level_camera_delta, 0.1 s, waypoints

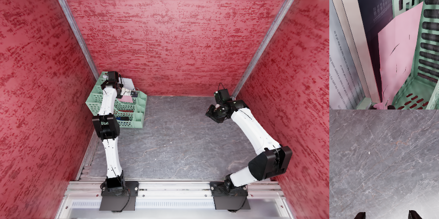R 290 660 485, -10 89 44, 85 31 -43, 39. L -323 692 722, -12 78 62, -14 61 -78, 8. Camera 890, 1 78 63, 100 -1 0

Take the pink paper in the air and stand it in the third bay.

R500500500501501500501 L495543497487499503492
